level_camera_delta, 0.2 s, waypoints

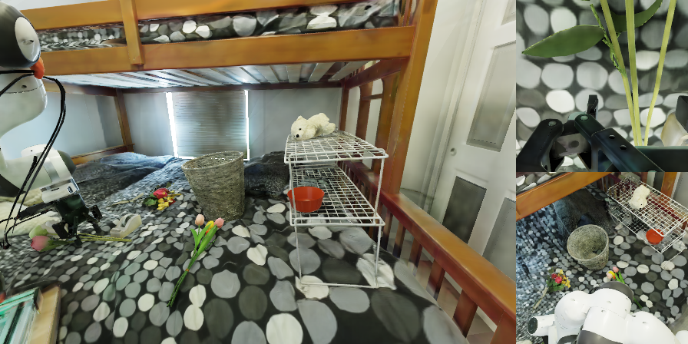R -622 446 646, 29 96 -5, 18 0 98, 71. Camera 476, 0 30 95, 100 1 0

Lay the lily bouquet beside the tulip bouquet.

R500500500500500500499
